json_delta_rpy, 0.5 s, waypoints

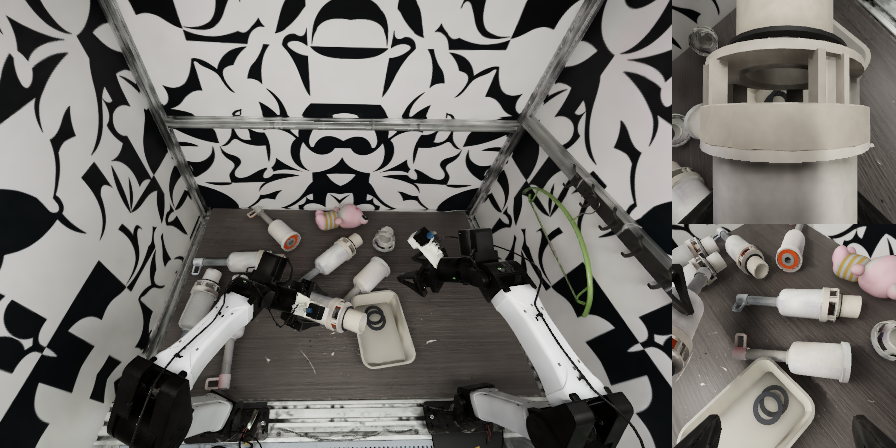R 300 -165 260, 43 65 -63, 78 -61 -10, 80. L 236 73 168, 4 -79 -61, -84 31 -45, 71. Camera -91 66 900, 65 -5 -76, -3 -100 4

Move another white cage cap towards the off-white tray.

{"right": {"position": {"x": 34.9, "y": -123.6, "z": -43.2}, "rotation": {"roll": -19.1, "pitch": 9.1, "yaw": 16.8}}, "left": {"position": {"x": -103.5, "y": 21.9, "z": -87.7}, "rotation": {"roll": 20.3, "pitch": 13.1, "yaw": 6.3}, "grip": 0.66}}
